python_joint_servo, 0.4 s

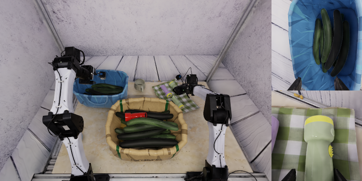R joints -3 138 105 -16 -20 -21, 613 -292 36, 65 27 -72, 40 -92 2, 48. L joints 5 122 144 -81 17 101, 487 301 292, 52 -26 -81, -83 9 -56, 43. Camera -70 61 803, 66 -1 -75, -3 -100 -1
right.servo_j([-0.056, 2.414, 1.830, -0.283, -0.341, -0.363])
right.gripper.move(0.048)
left.servo_j([0.093, 2.138, 2.514, -1.413, 0.299, 1.754])
left.gripper.move(0.043)

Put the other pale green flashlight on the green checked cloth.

right.servo_j([-0.067, 2.326, 1.763, -0.300, -0.348, -0.373])
left.servo_j([0.027, 2.027, 2.351, -1.382, 0.281, 1.706])
